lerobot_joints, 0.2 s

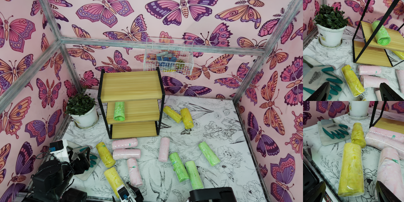R joints 100 108 45 27 53 28, 64 120 82, 70 62 -36, 67 -75 1, 76. L joints -11 8 38 -53 -10 -22, 164 302 239, 92 0 -39, 12 -95 29, 73. Camera -102 2 882, 67 3 -75, 7 -100 3
{"right_j1.pos": 99.8, "right_j2.pos": 107.6, "right_j3.pos": 44.9, "right_j4.pos": 27.3, "right_j5.pos": 52.8, "right_j6.pos": 28.0, "right_grip.pos": 86, "left_j1.pos": -11.2, "left_j2.pos": 8.0, "left_j3.pos": 37.7, "left_j4.pos": -53.0, "left_j5.pos": -10.3, "left_j6.pos": -22.3, "left_grip.pos": 82}

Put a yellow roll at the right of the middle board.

{"right_j1.pos": 99.6, "right_j2.pos": 109.0, "right_j3.pos": 45.1, "right_j4.pos": 28.2, "right_j5.pos": 52.6, "right_j6.pos": 27.7, "right_grip.pos": 86, "left_j1.pos": -11.2, "left_j2.pos": 8.0, "left_j3.pos": 37.7, "left_j4.pos": -53.0, "left_j5.pos": -10.3, "left_j6.pos": -22.3, "left_grip.pos": 81}
